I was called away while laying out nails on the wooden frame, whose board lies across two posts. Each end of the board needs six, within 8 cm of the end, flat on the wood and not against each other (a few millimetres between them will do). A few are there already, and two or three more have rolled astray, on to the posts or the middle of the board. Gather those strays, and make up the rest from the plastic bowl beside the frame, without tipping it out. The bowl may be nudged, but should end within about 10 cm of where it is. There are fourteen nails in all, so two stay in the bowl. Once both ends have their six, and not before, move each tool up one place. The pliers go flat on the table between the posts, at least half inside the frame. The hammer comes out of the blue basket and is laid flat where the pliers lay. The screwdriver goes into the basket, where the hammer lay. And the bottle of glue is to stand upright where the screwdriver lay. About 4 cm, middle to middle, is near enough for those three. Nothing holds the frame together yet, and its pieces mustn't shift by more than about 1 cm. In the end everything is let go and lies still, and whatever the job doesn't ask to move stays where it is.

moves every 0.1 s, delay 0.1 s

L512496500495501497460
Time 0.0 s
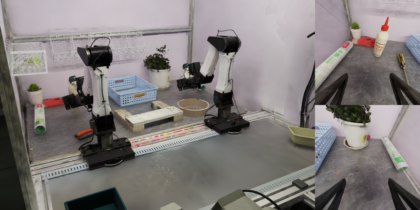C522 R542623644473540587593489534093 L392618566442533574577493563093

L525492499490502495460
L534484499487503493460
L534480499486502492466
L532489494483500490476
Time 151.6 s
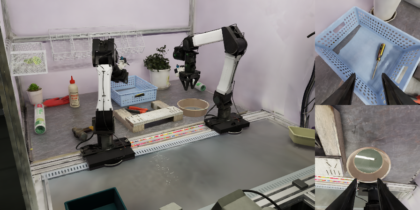C522 R544613593500600500581500559045 L446613628522575563594501466059

L458467484507477501500
L457468483507477501500
L457469482507477501500
L457470480506477502500
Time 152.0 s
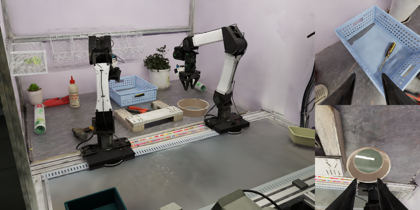C522 R544613593500600500581500559045 L432609621508574567599501488059

L457470480506477502500
L458470479506477502500
L458471478506477502500
L458472477505477501500
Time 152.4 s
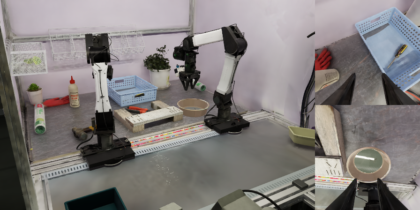C522 R544613593500600500581500559045 L422605616496574568600501505059

L458473476505477501500
L458475474504477501500
L459477472503477501500
L459479472502477501500
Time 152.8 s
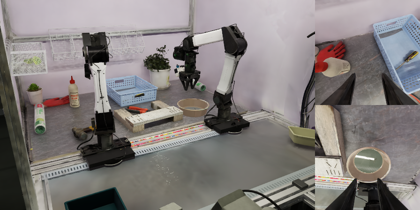C522 R544613593500600500581500559045 L408601610482572567597500526059

L459480472502477501500
L461481474502481502500
L465480478503485502500
L470478483504489503500
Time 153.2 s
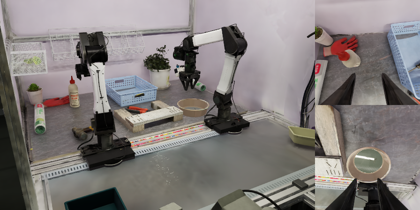C522 R544613593500600500581500559045 L398601604473574562591499541059

L480477488504493503500
L483476492505495504500
L485476494505496504500
L484476495505497504500
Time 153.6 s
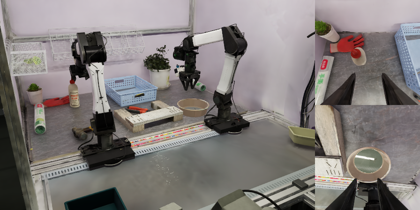C522 R544613593500600500581500559045 L392601601470575559589499546059

L485476496505498504500
L487478497505499504500
L489480497504499504500
L489482497504499504500
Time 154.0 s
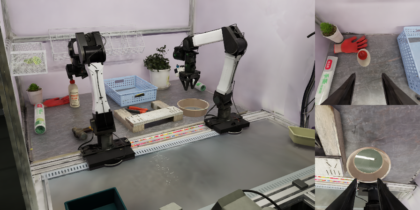C522 R544613593500600500581500559045 L388599599469574560588499547059

L490482498504499504500
L492483498503499503500
L494483500503499503500
L496484500503499503500
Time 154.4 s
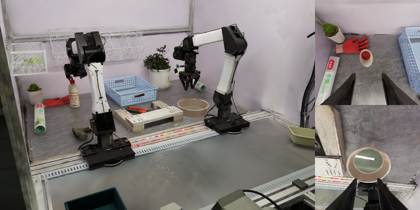C522 R544613593500600500581500559045 L386598599468573560588499548059

L497487500503499503500
L497489499502499503500
L497489499502499503500
L497489499502499503500
L497490499502499503500
L497490499502499503500
L497490499502499502500
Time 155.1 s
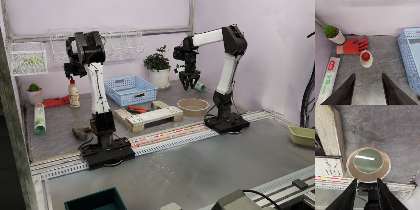C522 R544613593500600500581500559045 L386597599468573561588499547059

L498491499503499502500
L498492500
L499495500
hold
